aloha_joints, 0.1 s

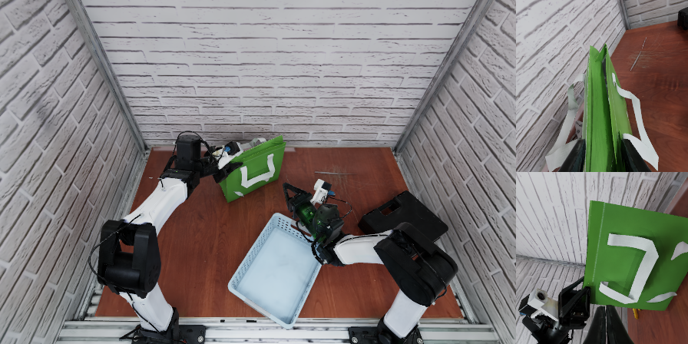R joints 37 101 38 67 4 82, 395 -33 195, 85 52 5, 12 -9 -99, 0. L joints -8 100 76 -5 39 45, 475 130 235, 59 -72 -37, -80 -45 -40, 31. Camera -103 59 886, 63 0 -78, 1 -100 1
[-0.135, 1.738, 1.334, -0.089, 0.677, 0.781, 0.36, 0.640, 1.771, 0.671, 1.164, 0.078, 1.427, 0.00]

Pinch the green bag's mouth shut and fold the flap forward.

[-0.051, 1.872, 1.552, -0.203, 0.758, 0.816, 0.30, 0.640, 1.771, 0.671, 1.164, 0.078, 1.427, 0.00]
